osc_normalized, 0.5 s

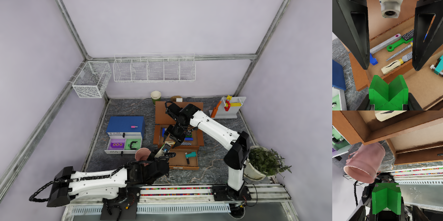R 213 38 200, -27 44 -85, -50 -82 -27, 55. L 177 70 178, 82 -34 -46, -49 -83 -26, 40. Camera -115 52 888, 63 0 -77, -1 -100 -1

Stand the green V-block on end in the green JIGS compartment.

[0.000, 0.000, 0.000, 0.000, 0.000, 0.000, -0.17, -0.075, 0.339, 0.136, -0.038, 0.336, 0.233, 1.00]
